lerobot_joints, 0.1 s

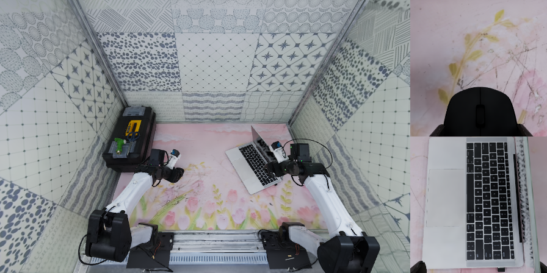R joints -3 64 57 -49 -12 -19, 295 -277 179, 54 20 -82, 35 -93 1, 91. L joints -9 73 46 -34 19 14, 294 206 106, 40 -40 -83, -50 -85 18, 56. Camera -105 61 907, 63 -1 -78, -1 -100 0
{"right_j1.pos": -2.8, "right_j2.pos": 64.3, "right_j3.pos": 56.5, "right_j4.pos": -48.5, "right_j5.pos": -12.2, "right_j6.pos": -19.2, "right_grip.pos": 99, "left_j1.pos": -9.5, "left_j2.pos": 72.6, "left_j3.pos": 46.2, "left_j4.pos": -34.2, "left_j5.pos": 18.8, "left_j6.pos": 14.3, "left_grip.pos": 62}

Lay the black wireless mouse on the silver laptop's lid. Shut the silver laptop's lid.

{"right_j1.pos": 8.3, "right_j2.pos": 62.6, "right_j3.pos": 51.8, "right_j4.pos": -46.0, "right_j5.pos": -4.8, "right_j6.pos": -7.9, "right_grip.pos": 100, "left_j1.pos": -12.0, "left_j2.pos": 76.1, "left_j3.pos": 52.4, "left_j4.pos": -44.6, "left_j5.pos": 18.1, "left_j6.pos": 5.7, "left_grip.pos": 17}
